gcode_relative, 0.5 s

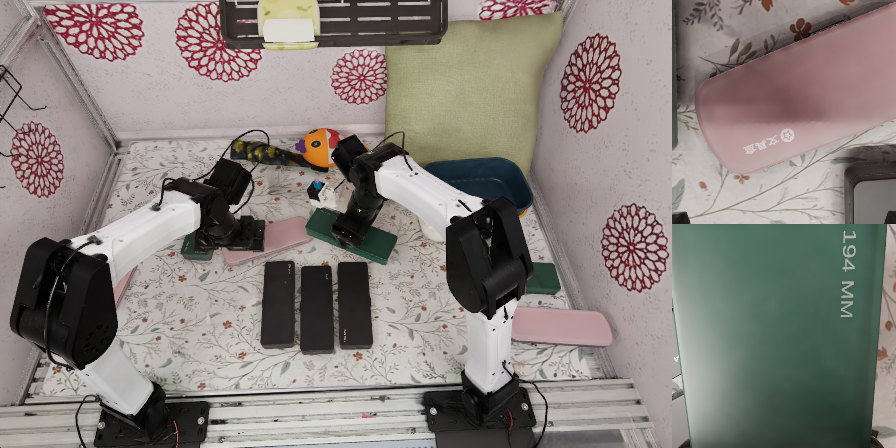R 353 -82 105, 10 19 -98, 87 -49 -1, 69. L 338 164 94, 27 -4 -96, -6 -100 2, 92. Camera -139 -30 838, 57 -2 -82, -4 -100 0

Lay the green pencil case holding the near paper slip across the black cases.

T1 G91 G1 X-93.0 Y49.2 Z-10.2 A0.8 B-1.0 C20.3 S27.9
T2 G91 G1 X80.2 Y81.4 Z7.5 A0.7 B-1.9 C-1.0 S93.2
